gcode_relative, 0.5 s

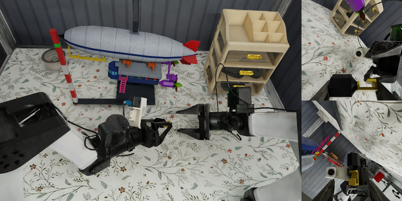R 270 -137 107, 21 93 -31, -72 -7 -69, 49. L 266 -76 94, 53 -83 -19, -57 -51 64, 66. Camera -122 2 696, 63 -6 -78, -4 -100 5

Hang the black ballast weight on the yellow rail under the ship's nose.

T1 G91 G1 X-0.4 Y-0.1 Z-0.7 A0.3 B0.1 C0.0 S49.5
T2 G91 G1 X0.1 Y-0.3 Z-0.5 A0.0 B0.2 C0.0 S55.7
